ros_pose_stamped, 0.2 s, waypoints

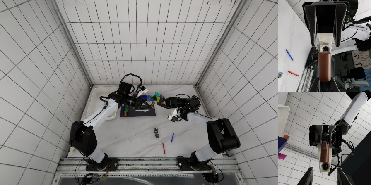R 282 -70 316, -8 99 7, -47 -10 88, 34. L 256 -1 308, -24 -94 -25, -47 -11 88, 11. Camera -120 61 893, 65 0 -76, 0 -100 0
right_pose: {position: {x: 0.2819, y: -0.0701, z: 0.3159}, orientation: {x: -0.194, y: 0.653, z: 0.716, w: 0.153}}
right_gripper: {position: 0.0339}
left_pose: {position: {x: 0.2563, y: -0.0011, z: 0.3085}, orientation: {x: 0.743, y: -0.266, z: 0.060, w: 0.611}}
left_gripper: {position: 0.0112}

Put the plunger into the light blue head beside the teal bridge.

right_pose: {position: {x: 0.2839, y: -0.0700, z: 0.3160}, orientation: {x: -0.188, y: 0.653, z: 0.717, w: 0.155}}
right_gripper: {position: 0.0348}
left_pose: {position: {x: 0.2563, y: -0.0011, z: 0.3085}, orientation: {x: 0.743, y: -0.266, z: 0.061, w: 0.611}}
left_gripper: {position: 0.0000}
